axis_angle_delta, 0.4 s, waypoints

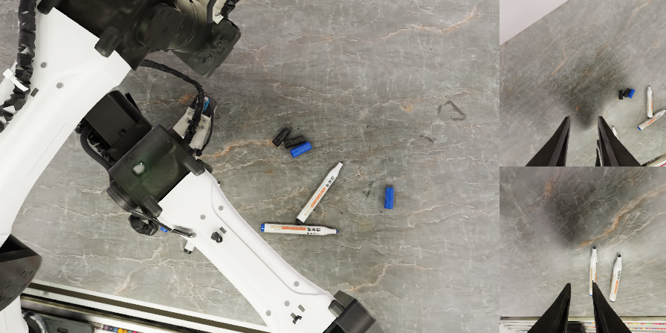R 287 130 72, 7 9 -99, -25 -96 -11, 29. L 461 100 194, 32 -17 -93, -50 -86 -1, 36. Camera 233 9 748, 13 2 -99, 20 -98 1

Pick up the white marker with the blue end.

right position: -0.4 -0.2 -0.9; rotation: -0.55 0.83 0.00 1.9; gripper: 2.8
left gripper: 3.7
